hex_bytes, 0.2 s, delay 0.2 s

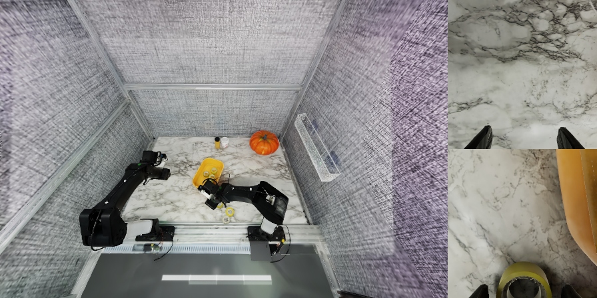R -73 852 300, -30 94 17, 49 0 87, 56. L -364 740 419, 6 91 40, 99 0 -14, 56. Camera 878, 0 76 65, 100 0 0

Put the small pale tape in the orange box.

7FF8057F98007F8801649800800800800800800671
